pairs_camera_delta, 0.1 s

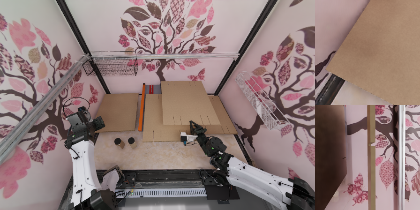R 213 112 644, -34 -73 59, 0 -63 -78, 4. L -391 111 632, -35 -8 93, 88 -37 30, 75. Camera 800, -1 -64 -77

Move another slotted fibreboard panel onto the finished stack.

R: position x=+38 y=-28 z=-22 rotation rx=+7.2 ry=-6.2 rz=-6.1 grip=-4 | L: position x=+0 y=+0 z=+0 grip=+1
